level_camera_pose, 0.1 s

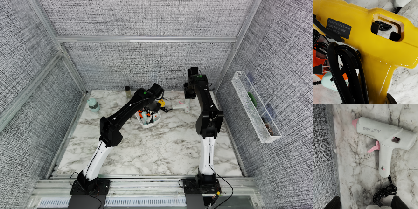R 215 689 664, -3 90 44, 6 44 -89, 54. L -12 728 561, 16 91 38, 88 4 -47, 36. Camera 881, 0 77 63, 100 0 0
R554672416497590544506544411054 L497682390516591538588504453036

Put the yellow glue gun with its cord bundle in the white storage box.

R554672416497590544506544411055 L494673397517584551597494477000
